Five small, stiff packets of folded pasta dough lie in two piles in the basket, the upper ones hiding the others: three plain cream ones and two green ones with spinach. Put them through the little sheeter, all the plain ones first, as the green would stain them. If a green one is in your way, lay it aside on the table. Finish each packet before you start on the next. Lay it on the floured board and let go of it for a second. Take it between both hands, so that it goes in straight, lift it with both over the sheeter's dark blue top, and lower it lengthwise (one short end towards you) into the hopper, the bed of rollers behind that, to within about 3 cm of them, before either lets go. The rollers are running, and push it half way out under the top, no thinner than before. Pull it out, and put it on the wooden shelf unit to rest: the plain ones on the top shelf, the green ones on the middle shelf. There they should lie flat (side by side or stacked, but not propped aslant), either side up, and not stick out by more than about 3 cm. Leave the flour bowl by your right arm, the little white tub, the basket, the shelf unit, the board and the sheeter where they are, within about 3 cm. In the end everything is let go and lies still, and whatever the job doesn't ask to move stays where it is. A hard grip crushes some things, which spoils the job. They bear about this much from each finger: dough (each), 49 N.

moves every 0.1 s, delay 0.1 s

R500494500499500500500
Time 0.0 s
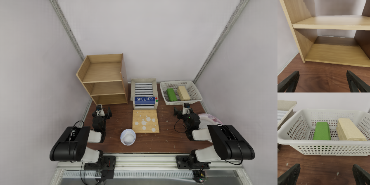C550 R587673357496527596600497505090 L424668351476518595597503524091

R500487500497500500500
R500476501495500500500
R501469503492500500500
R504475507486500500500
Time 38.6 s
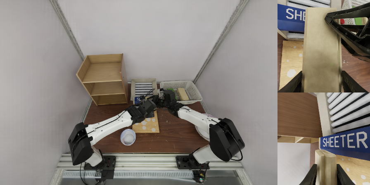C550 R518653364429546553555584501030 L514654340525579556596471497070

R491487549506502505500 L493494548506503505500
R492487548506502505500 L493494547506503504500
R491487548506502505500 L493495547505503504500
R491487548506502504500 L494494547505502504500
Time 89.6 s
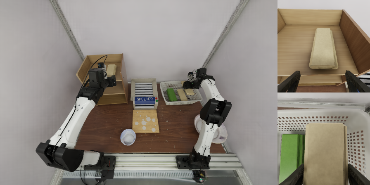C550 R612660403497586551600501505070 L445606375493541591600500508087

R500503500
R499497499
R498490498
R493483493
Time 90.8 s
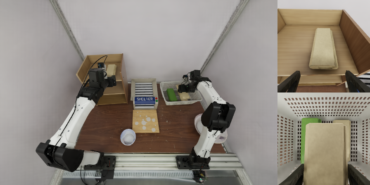C550 R595658389495589545600502507070 L445606375493541591600500508087

R471482476506505499500
R471482476506505499500
R470481476506505499500
R470481476506505499500
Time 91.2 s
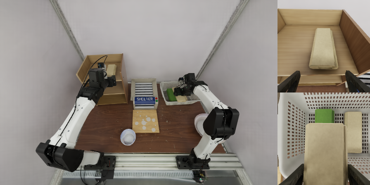C550 R584658380495589545600502506070 L445606375493541591600500508087

R471482476506505499500
R472484475505505499500
R472485475505506499500
R472486475505506499500
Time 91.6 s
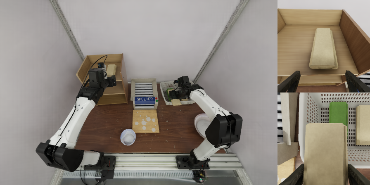C550 R570656370495589546600502507070 L445606375493541591600500508087

R473487474505507498500
R474487474505507498500
R475488474504507498500
R476488474504507498500
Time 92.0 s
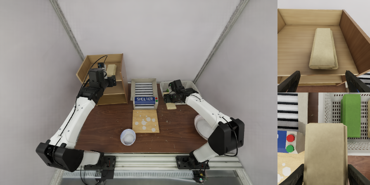C550 R557655361495588547600502507070 L445606375493541591600500508087

R477490472503508498500
R479492470502508498500
R480493469502508497500
R481493469502508497500
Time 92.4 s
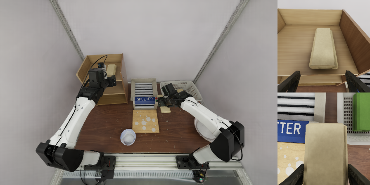C550 R545654352494588547600503507070 L445606375493541591600500508087

R482493470502508496500
R482494470503509496500
R483495471503509496500
R484501474503509496500
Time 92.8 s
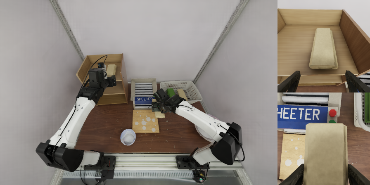C550 R533655342493588546600504507070 L445606375493541591600500508087

R486507477503509495500
R491519483504509495500
R495531487503509494500
R502542493503508493500
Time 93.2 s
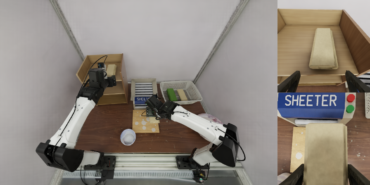C550 R525659333492588546600506506070 L445606375493541591600500508087

R504545500504507493500
R505543506506506495500
R505540509507506496500
R504538511507505497500
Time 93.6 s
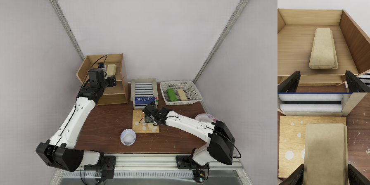C550 R525675330496590544600503503070 L445606375493541591600500508087

R504537511507504497500
R504532510507504497500 L503500496
R505528510507504496500 L505500492
R505520510507504496500 L510499484
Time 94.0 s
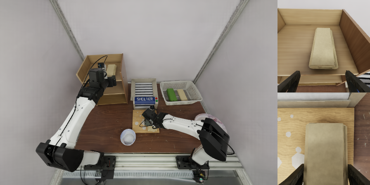C550 R525687331496590544600503502070 L446607375494542591600500507087

R505516509507504496500 L512496476
R507509508506504496500 L515496469
R509506506505503495500 L516500465499497500500
R510505505504503494521 L518509467497496501500
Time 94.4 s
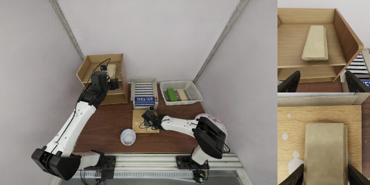C550 R523689332494588547600505502070 L453605367497540592600499504087

R511505504504503493521 L519517470494496501500
R513506502503503493514 L519526476492496501500
R516509498500503491500 L518531480490495501500
R515504495499502493500 L518533482490495501500
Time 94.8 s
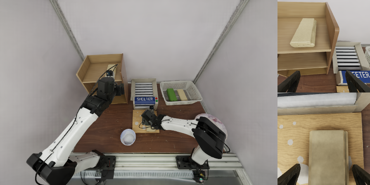C550 R523688335494585552600507501089 L463611359498544590600499502087

R513497494497502495500 L518533483490495502500
R511487494497501499500 L519536485489496502500
R509476495497501503500 L519538486489496502500
R509470501498501509494 L520540487488496503500
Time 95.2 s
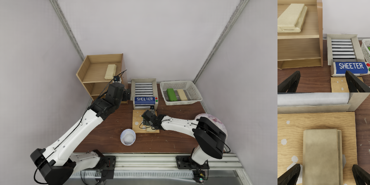C550 R525686334497586551600504500089 L472618354500551586600499501087

R509471504498500514494 L521540486488496503500
R514480508496500518489 L521539486489496503500
R517489508495498520489 L520538486489496503500
R515494508495496522489 L519537485490496503500
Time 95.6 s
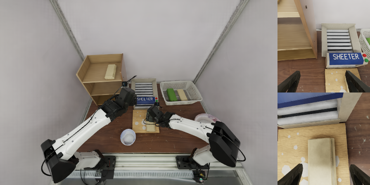C550 R530677338485584552598520495075 L482628350501559581600499500087

R511493509497494525489 L519538485489496503500
R506491510498493527489 L519537485490496503500
R503490511499493528489 L518537485490496504500
R500489511500493528489 L518536484491496504500
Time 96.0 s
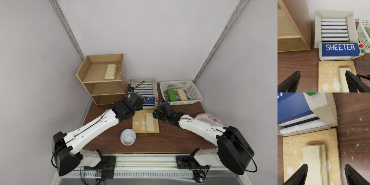C550 R538677342468580551591541492060 L492639345502567575600498499087

R499489510501492529492 L518535484491496504500
R498489507502492526500 L518533483491497504500
R497488506502492524500 L518532483492497504500
R492487503503492518500 L518530483492497503500
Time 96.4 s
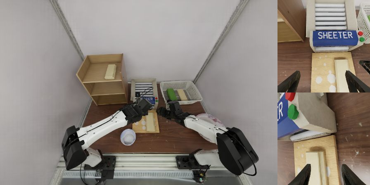C550 R542677346451571551579560491052 L500650340501573568600499499087

R490489500503493512500 L519529483493497502500
R490493497502493508500 L520529482493497502500
R493497495500495505500 L520529481493497502500
R495499495500496504500 L521530480492498502500
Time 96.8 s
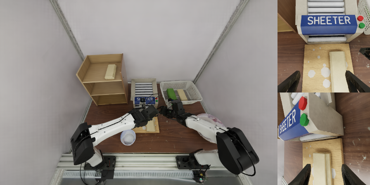C550 R541674348444566551574567495052 L508659334501577564600500499087

R496500495499496503500 L520530480492498502500
R497500496499497503500 L519529480492498503500
R499499498 L517527481493498503500
L512522485494498503500
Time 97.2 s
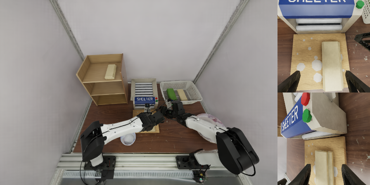C550 R540674347441564549572569497052 L516668328502581558600499498087

L507518487495498503500
L505515490496498503500
L505513491497499503500
L505512492497499503500
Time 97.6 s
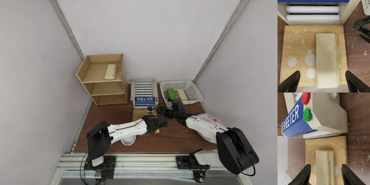C550 R540674346440564548572569497052 L519673324502583555600499499087

L503510494497499503500
L502509495497499503500
L502509495498499504500
L503509495498499504500
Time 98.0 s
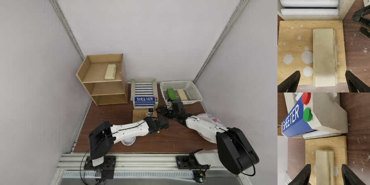C550 R540674346440564548572569497052 L521675323502584554600498499087

L503510494498499504500
L500508496498499504500
L498506497498499504500
L497504499499499504500
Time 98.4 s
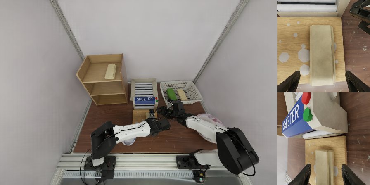C550 R540674346440564548572569497052 L523676322502585553600498499087

L497504499499499504500
L496504499499500504500
L496504499499500504500
L496504499499500504500
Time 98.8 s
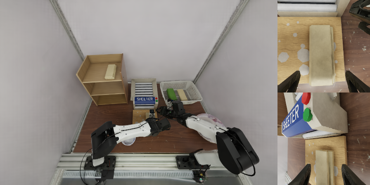C550 R540674346440564548572569497052 L523676322502585553600498499087

L496503499499500504500
L496501499499500503500
L497500499
L498500500
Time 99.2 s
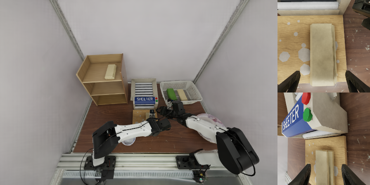C550 R540674346440564548572569497052 L522677321500586552600501499087

hold
hold
hold
hold
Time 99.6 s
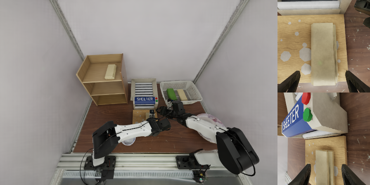C550 R540674346440564548572569497052 L522677321499586552600502499087

hold
hold
hold
hold
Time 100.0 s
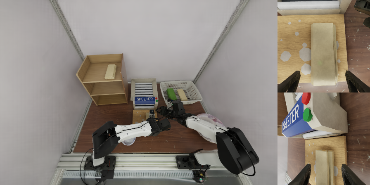C550 R540674346440564548572569497052 L522677321499586552600502499087

hold
hold
hold
hold
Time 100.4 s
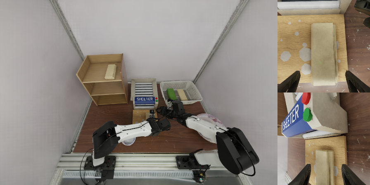C550 R540674346440564548572569497052 L522677321499586552600502499087

hold
hold
hold
hold
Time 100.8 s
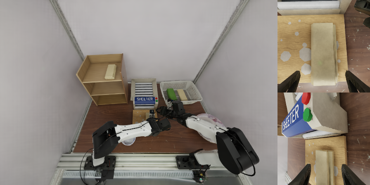C550 R540674346440564548572569497052 L522677321499586552600502499087

hold
hold
hold
hold
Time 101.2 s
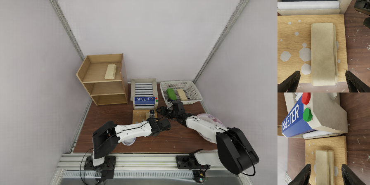C550 R540674346440564548572569497052 L522677321499586552600501499087

L501503499
L501507498500499500500
L502514498500498500500
L502521496
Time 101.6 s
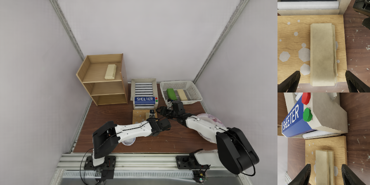C550 R540674346440564548572569497052 L523678321500585552600501499087

L500527496500498501500
L498530496
L496529497
L496526498
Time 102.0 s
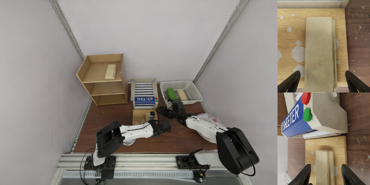C550 R540674346440564548572569497052 L524685321499586552600501501087

L496517498
L496510498
L496507498500499501494
L495506497500499501494
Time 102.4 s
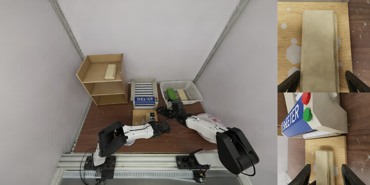C550 R540674346440564548572569497052 L524688321500585552600500501086

L494507497500499502489
L494507497500499502489
L495506497499499502489
L497504497499500501489
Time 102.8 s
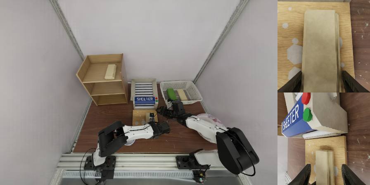C550 R540674346440564548572569497052 L523689321498585553600501502071

L499503498499500500489
L499503498499500500489
L499503498499500500494
L499502498499500500494
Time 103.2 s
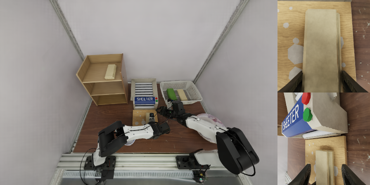C550 R540674346440564548572569497052 L523689321498585553600501502070

L498501498499500495494
L498499498499500491504
R496502499 L497496498498501485500
R493503498 L498494496496501481500
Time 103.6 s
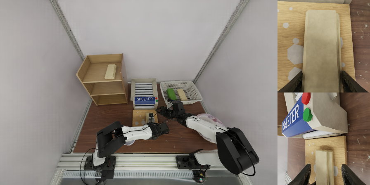C550 R540674346440564548572569497052 L523688321504583555600494502070

R488505496500499500500 L499492496495502479500
R485505496 L499492496495502480500
R484504496 L500492496495502484500
R486505498 L500492496495502486500
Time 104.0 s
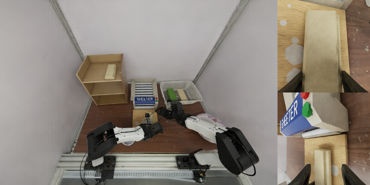C550 R537675345440564548573569498052 L522687321520581555597475501070

R488506499500500501500 L500492496495502487500
R488507499 L498492496495502487500
R488507498 L499491496495502488500
R488507498499499500500 L499490496495502486500
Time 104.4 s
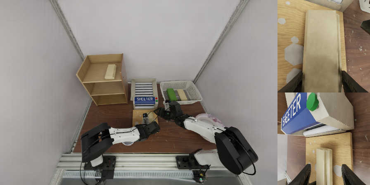C550 R535675344440564548572569499052 L521687321529579554594465501070

R488507498 L499488496495502484500
R490507499 L500489496495501487500
R492505501 L501490497495501491500
R495504501 L503491497496501494500
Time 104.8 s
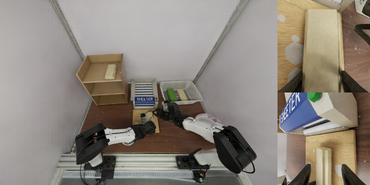C550 R533676343440564547573569499052 L520686320536577553590457500070

R495504501 L503490498497500495500
R495504501 L503490498497500495500
R495504501 L502491498497500495500
R496503500 L502491498497500495500
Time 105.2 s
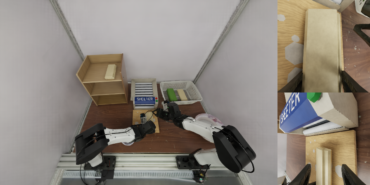C550 R533677344440565547573569498052 L520686320537577552590456501070

R497501500 L502493498498501496500
R498499501 L503494499
L504495500
L504496501
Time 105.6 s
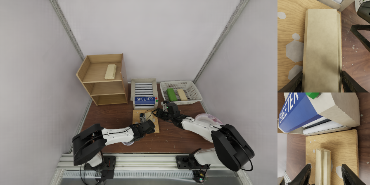C550 R532677344440564547572569498052 L520685320539578550589454503070

L504496501
L503496501
L503496501
L503497501
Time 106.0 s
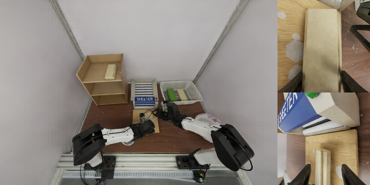C550 R532677344440564547572569498052 L520685319539578549589454503070

L503497502
L503497502
L503497502
L503497501
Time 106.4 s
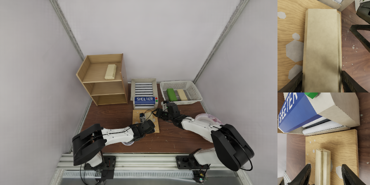C550 R532677344440564547572569498052 L520685319539578549589454503070

L503497502
L503497502
L503497502
L503497501
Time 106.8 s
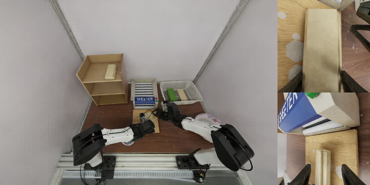C550 R532677344440564547572569498052 L520685319539578549589454503070

L503497502
L503497502
L502497502
L503497501
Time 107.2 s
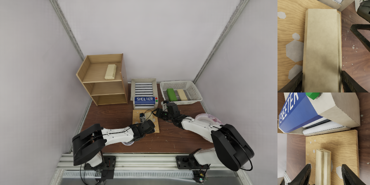C550 R532677344440564547572569498052 L520685319539578549589454503070

L503497501
L503497501
R496504499499500500500 L502497502
R491508498497501501500 L502497502
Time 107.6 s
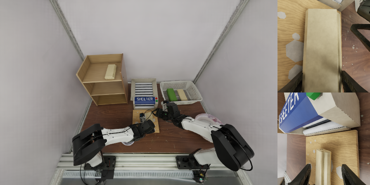C550 R532677344440564547572569498052 L520685319539578549589454503070

R487511498497502501500 L502497501
R487510500498502501500 L502497501
R489506503 L502497501
R491504505501503502500 L501498502
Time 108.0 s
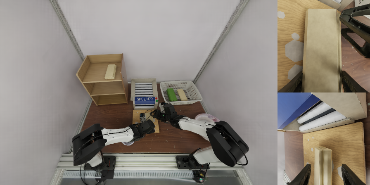C550 R527682342440567544573568496052 L520685319540578549589454502070

R494500505501503502500 L501498502
R494500505501502502500 L500498502
R494500504 L500498502
R493502504 L500499502
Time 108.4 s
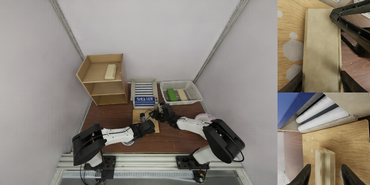C550 R526683342440567544573568495052 L520685319540578548588453502070

R493504503 L500499502
R495502503 L500499501
R497499503 L500499502
R499497504 L500499502
